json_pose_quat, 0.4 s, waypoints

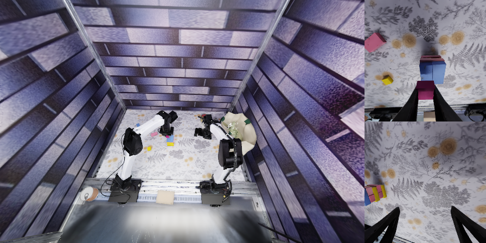R 358 -222 100, 19 26 -95, -5 -96 -27, 93. L 345 47 116, 1 0 -100, -6 -100 0, 27. Camera -126 -69 894, 63 0 -78, 2 -100 2
{"right": {"position": [0.358, -0.222, 0.100], "rotation": [0.134, -0.986, 0.037, -0.094], "gripper": 0.093}, "left": {"position": [0.345, 0.047, 0.116], "rotation": [0.000, 1.000, -0.029, 0.004], "gripper": 0.027}}

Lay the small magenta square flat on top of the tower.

{"right": {"position": [0.357, -0.221, 0.100], "rotation": [0.127, -0.987, 0.037, -0.091]}, "left": {"position": [0.342, 0.031, 0.111], "rotation": [-0.002, 1.000, 0.009, -0.006], "gripper": 0.000}}
